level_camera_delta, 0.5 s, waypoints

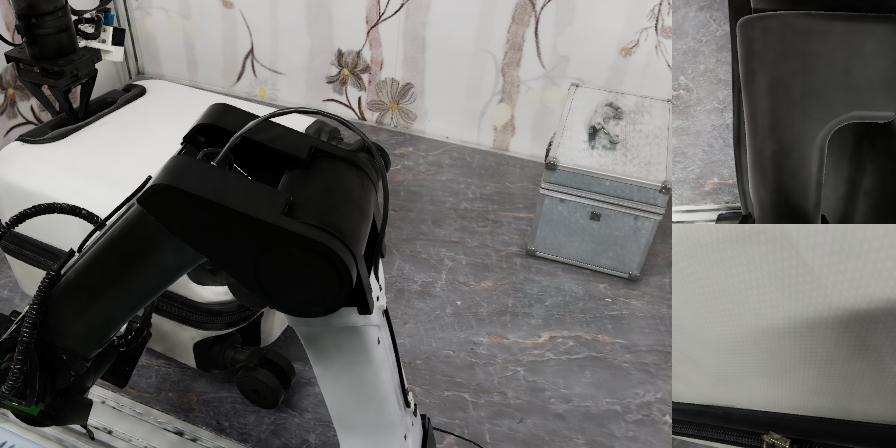R -234 524 520, 6 38 92, 88 41 -23, 7. L -351 430 778, 0 100 -2, 89 -1 -45, 28. Camera 642, 0 62 79, 100 0 0

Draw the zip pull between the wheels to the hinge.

R570502467491484505496 L503507502499501502489
